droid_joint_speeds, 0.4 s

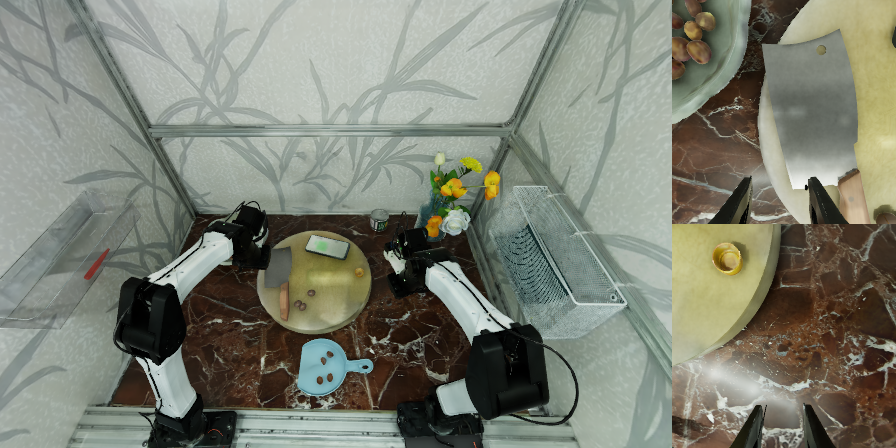R joints 9 83 62 -51 -4 -10, 305 -242 135, 30 12 -95, 35 -94 -1, 31. L joints -18 109 91 -53 -5 -12, 411 175 130, 31 -3 -95, -12 -99 -1, 40. Camera -112 -62 888, 67 -1 -75, -3 -100 -2

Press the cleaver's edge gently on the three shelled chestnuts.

[0.00, 0.00, 0.00, 0.00, 0.00, 0.00, 0.69, -0.40, -0.12, -0.18, 0.02, -0.22, -0.53, 0.60]
